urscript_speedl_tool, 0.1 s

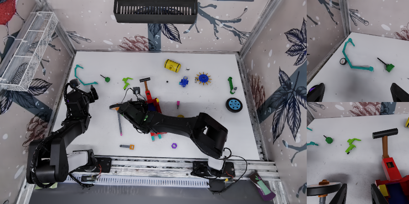R -99 775 405, -18 50 85, 98 13 13, 36. L -378 771 471, -27 32 91, 96 1 28, 93. Camera 908, -1 89 45, 100 1 0

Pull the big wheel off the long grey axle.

speedl(in_tool([-0.130, -0.084, -0.030, 0.07, -0.02, -0.08]), a=5) # right
rq_move(173) # right
speedl(in_tool([0.000, 0.000, 0.000, 0.00, 0.00, 0.00]), a=5) # left
rq_move(0) # left
